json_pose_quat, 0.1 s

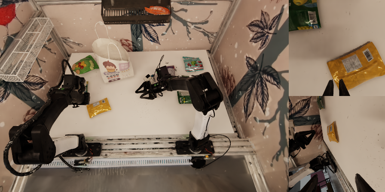R 295 -11 98, -11 91 -39, -1 -40 -92, 60. L 263 307 98, 40 2 -92, -3 -100 -4, 10. Camera -182 -43 855, 52 0 -85, -2 -100 -2
{"right": {"position": [0.295, -0.011, 0.098], "rotation": [0.549, -0.834, -0.025, 0.050], "gripper": 0.060}, "left": {"position": [0.263, 0.307, 0.098], "rotation": [0.014, -0.978, 0.018, -0.205], "gripper": 0.010}}

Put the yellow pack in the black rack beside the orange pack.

{"right": {"position": [0.299, 0.065, 0.091], "rotation": [0.550, -0.829, -0.071, 0.075]}, "left": {"position": [0.241, 0.302, 0.073], "rotation": [0.007, -0.982, -0.122, -0.146]}}
